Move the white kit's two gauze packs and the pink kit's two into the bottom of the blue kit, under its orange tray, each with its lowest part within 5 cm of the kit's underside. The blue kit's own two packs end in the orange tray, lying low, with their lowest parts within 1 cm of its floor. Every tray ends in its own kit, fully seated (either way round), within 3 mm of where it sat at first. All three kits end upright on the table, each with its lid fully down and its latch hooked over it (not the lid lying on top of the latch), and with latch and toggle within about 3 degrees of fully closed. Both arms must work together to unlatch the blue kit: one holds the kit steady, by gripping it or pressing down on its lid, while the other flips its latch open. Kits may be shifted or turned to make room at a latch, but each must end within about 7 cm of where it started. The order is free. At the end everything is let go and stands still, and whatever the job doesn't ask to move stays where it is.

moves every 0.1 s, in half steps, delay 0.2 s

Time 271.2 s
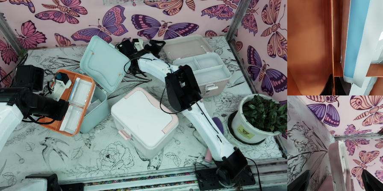C556 R518672430572517568521402502085 L430660342518589542595495470002

L494474522518504502499
L490462497512506503499
L491458491510508503499
L483446488514506503540
L478426502526502502540
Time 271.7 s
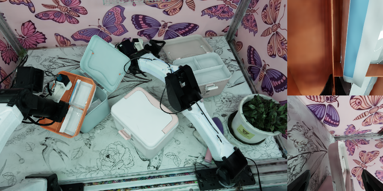C556 R518672430572517568521402502085 L430661340519591537595493468002

L479414512534502503540
L482414516536502501522
L488422525534502501515
L487430529534502501500
L487432531536500501500
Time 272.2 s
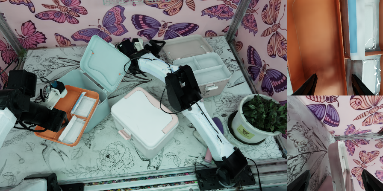C556 R518672430572517568521402502085 L426659331517594530594493468060

L485432533538500502500
L485432535540498502500
L486432537540498502500
L486434537540498502500
L490436541538500502500
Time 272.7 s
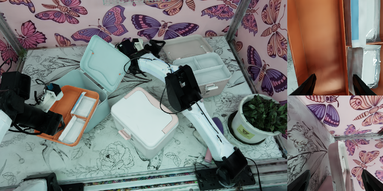C556 R518672430572517568521402502085 L424658327516594529595493469062

L492438545540500502500
L495438550540502502500
L495438552540502502500
L495438552540500502500
L495438552540500502500
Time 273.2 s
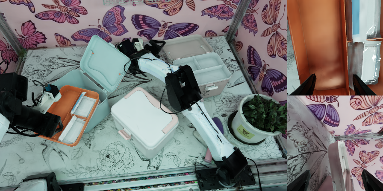C556 R518672430572517568521402502085 L423657326516595528595493469062

L495446550536500501500
L496462542528500501500
L497480534518500500500
L498490524512500499500
L498494516508500501500
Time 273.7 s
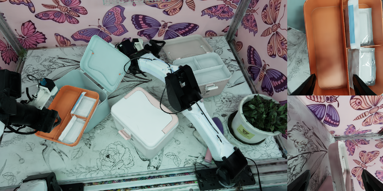C556 R518672430571517568521402502085 L423651330515590540595498469062

L499496510
hold
hold
hold
hold
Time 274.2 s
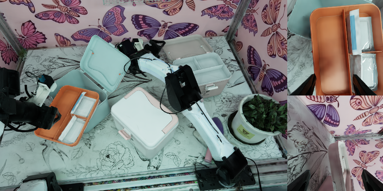C556 R518672430571517568521402502085 L423650333515588545595499469062

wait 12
L507502509487488505460
L516504518477478510460
L533500535471476513473
L538504544468474515493
L539506550474478516500
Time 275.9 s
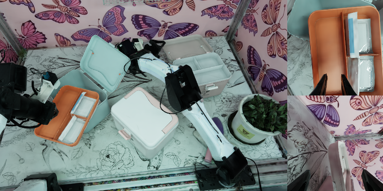C556 R518672430571517568521402502085 L426649335512591540595500470022

L536504546483482512500
L519504530491486509500
L505516513493488505500
L498528500495490506500
L498536496496494504500
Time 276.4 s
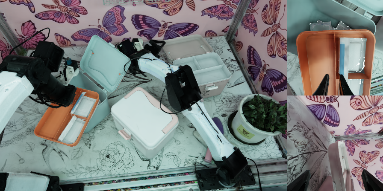C556 R518672430571517568521402502085 L435650346504596527597503476017

L498544496496496504500
L498542498
L498536500
L498532502
L500530500
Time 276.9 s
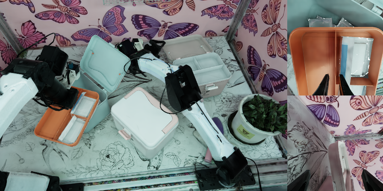C556 R518672430571517568521402502085 L434655345502597525597504478017

L500524500
L498522498
L499522494498498502500
L499524490
L499518492
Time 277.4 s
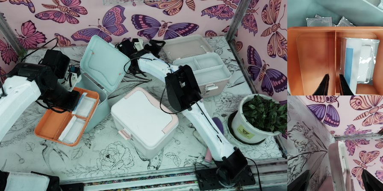C556 R518672430571517568521402502085 L434659345502597525597504478017

L499516492
L499510494
L499510494
L499510494
L499510494
L499506494
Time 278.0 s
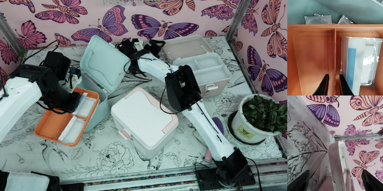C556 R518672430571517568521402502085 L434661345501597524598504478017

hold
hold
hold
hold
hold
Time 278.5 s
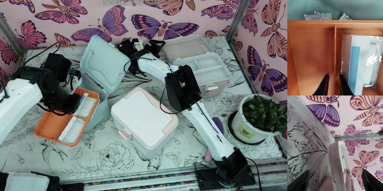C556 R518672430571517568521402502085 L434661344501597524598505479017

hold
L500500500500500500484
L500500500500500500484
hold
L498504500
L498504500
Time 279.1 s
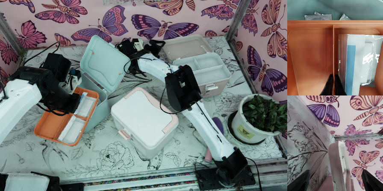C556 R518672430571517568521402502085 L434661344501597525598504479002

L498504500
L498504500
L500504500
hold
L498504500
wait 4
R491508511497494514466 L497484494496496502499
R480514522493486527466 L495466489494494501499
R473512532492480541482 L490450503496482502499
R472510538491476549500 L484438519502470500499
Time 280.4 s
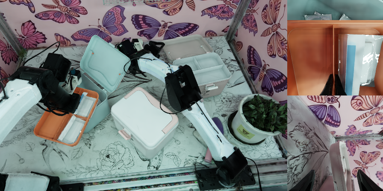C556 R517673430570519569523403504060 L434661344501597524598504479002

R474504542491476553460 L479446530506458499499
R476488542494476558460 L475462534504450498499
R484470537496478562469 L467476533502442500499
R491460529496480562489 L467478535502440500499
R491460515494480562500 L466476537504440500499
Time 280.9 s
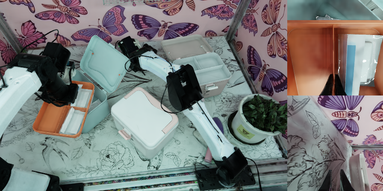C556 R511679434552542575545413518007 L432655349495597522600506498002

R487466505494478562500 L464472539506438501499
R479472490492476560500 L464474539506438501499
R474470481492476560500 L464474537506438501499
R466462475494476562500 L465476535504438500499
R463456468494478562500 L463474533504438500499
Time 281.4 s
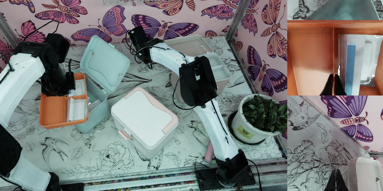C556 R510674433526561575567433532000 L426655358486597518594507532002

R461452462496478564500 L463476531504438502499
R460450458496478564500 L463476529502438502499
R461450450496478564500 L465476535504444502499
R461448448494476564500 L464476541506450503499
R463448444494476564500 L471478525504464502499
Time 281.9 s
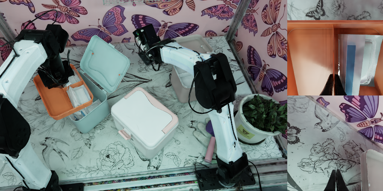C556 R505670422494570571579460546000 L420654367480597513577508563002

R465446444494478564500 L481480508502478502499
R467446443494478562500 L489480493502488502499
R469446441494478562500 L491478491502492502499
R471446441494478564500 L491478493
R475444441494478564500 L491478493
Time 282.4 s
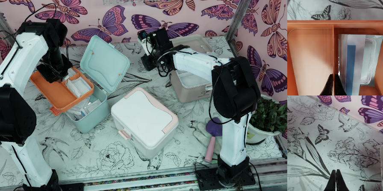C556 R501665407463569562581491558000 L417654372477597510566507575002

R477440442494478564500 L492480495
R478436440492476564500 L494484497
R482442462497482548500 L496488498
R483442466498482544500 L498492498
R485448468498482540500 L500494498
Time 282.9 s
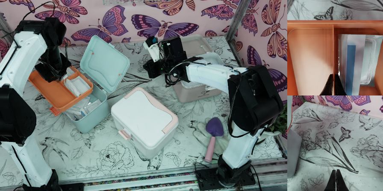C556 R499660393436557551572521566000 L416653371476597510564508576002

R491454463496482538500 L500494500
R495458473497486532500 L500494500
R498460480500488526500 L500494500
R500466484500490522500 L500494500
R504474484500492518500
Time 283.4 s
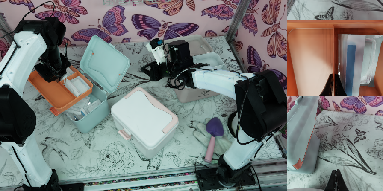C556 R497656386423546543561537570000 L416652371476597510564508576002

R506476484500494516500
R507478487500494516500
R507476489501494514500
R509476489501494514500
R507478495503496512500
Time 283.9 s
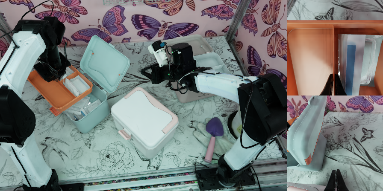C556 R497655381418542539556543571000 L416652371476596511564507577002

R506480499503496510500
R504480504503498508500
R505480507503498506500
R505482507503498506500
R505482507505498507500
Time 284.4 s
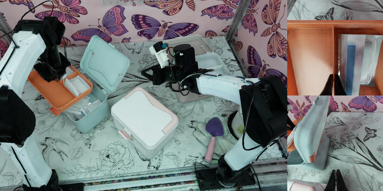C556 R498654380416540538554546571000 L416652371476596511564507577002

R503482506505500507500
R502486504
R500492500
hold
R502504500
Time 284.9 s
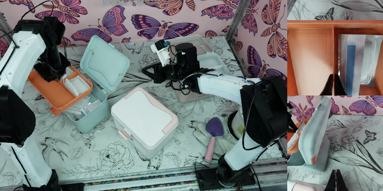C556 R498652381415536538552546572000 L416652371476596511564507577002

R502506500
R502504500
R500504500
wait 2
L520516500505502507499
L540532500509502513499
L539550488505502515499
L536556483499502510499
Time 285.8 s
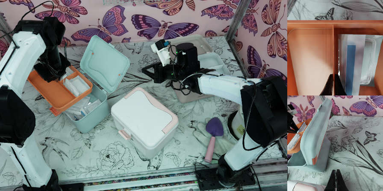C556 R498652381415536538552546572000 L416653371475596511564508577002

L513540489499498506499
L500520496
L508504501504496504499
L518502498
L526502496
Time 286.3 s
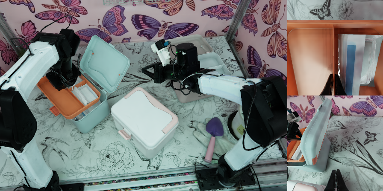C556 R498652381415536538552546572000 L422660369471595512565511575002

L532504497
L536504499
L534504501
L524508498
L513516495494500503499
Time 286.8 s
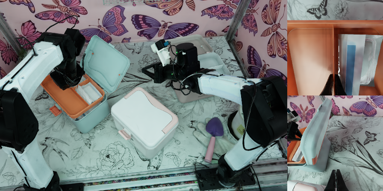C556 R498652381415536538552546572000 L426659370471595515565508576002

L510528497494500495499
L514536503497502486499
L512544501498502482499
L512544499500502478499
L508534501502502478499
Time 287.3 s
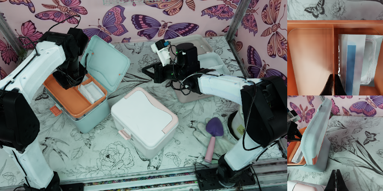C556 R498652381415536538552546572000 L428660370472595515565507576002

L506524501504502480499
L504516500504502484499
L504518496501502488499
L505520492499502492499
L501524490498502496499
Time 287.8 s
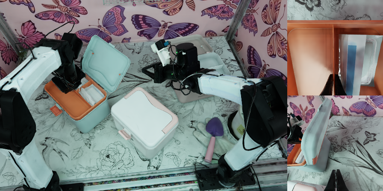C556 R498652381415536539552546572000 L427665370481597515564501577002

L501518492
L503512494
L503506494
L503506494
L503506494
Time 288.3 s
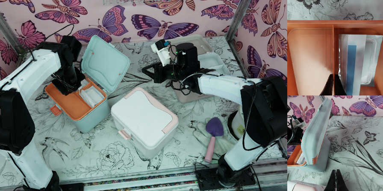C556 R498652381415536539552546572000 L427667369482597515564500577002

L503506494
L505504494
L503504494
L503504494
L502502496
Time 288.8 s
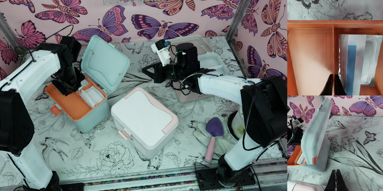C556 R498652381415536538552546572000 L427668369483597516565499576002

L502502496
L502504498
L500502498
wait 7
R473500509
R448498519500504500500
R429502527
R421500529502502500500
R431492526502502500500
R442486523502502500500
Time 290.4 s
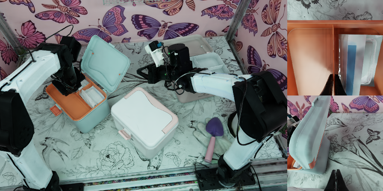C556 R492656382416539537553547570000 L427668369483597516565499576002

R453460508
R460440494
R465428485504504502500
R466420477504504502500
R463410468508504505500
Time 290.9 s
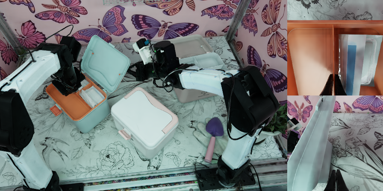C556 R482654384417541537554547569000 L427668369483597516565499576002

R453394461511500507500 L504502502
R442384452515494511500 L506500505
R437382446517490514500 L505500507
R454404459515492513500 L503500506
R472424475513496511500 L501500506
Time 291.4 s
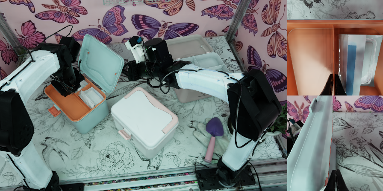C556 R476647378419544538557547567000 L426668368483597514565500576002

R507450493509496509500 L501500506
R528462497505492509500 L501500506
R549454487505492509500 L502500504
R562452478505492507500
R559452471508494505500
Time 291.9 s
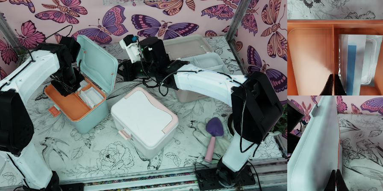C556 R474643375417542537555547570000 L426668368483597514565500576002

R541456474508492505500
R530464477508492505500
R526472482508494503500
R526474484508496503500
R523470486508496503500
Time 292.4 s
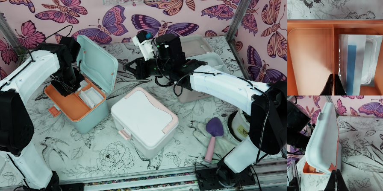C556 R484638372416540537554548570000 L426668368483597514565500576002

R521468488508496505500
R519470490508496503500
R519472488508496503500
R519472488508496503500
R515474489508496503500
